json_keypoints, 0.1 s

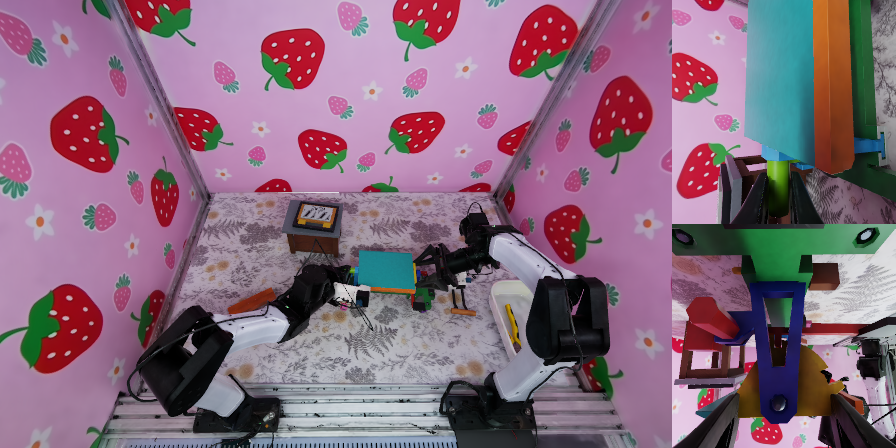R 310 -164 145, 5 78 -62, -100 8 2, 67. L 322 34 138, 72 -57 -38, -45 4 -89, 15. Camera -122 61 885, 64 0 -77, -1 -100 -1
{"right": {"points": [303.2, -258.0, 219.4, 352.9, -167.4, 144.5, 266.3, -160.4, 145.9]}, "left": {"points": [235.5, 103.3, 183.7, 314.4, 34.9, 121.9, 330.2, 33.6, 153.5]}}

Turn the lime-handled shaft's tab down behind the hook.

{"right": {"points": [303.1, -257.0, 219.6, 360.0, -167.0, 144.5, 259.0, -158.8, 146.2]}, "left": {"points": [235.7, 103.1, 183.8, 318.0, 34.4, 128.8, 326.9, 33.7, 146.7]}}
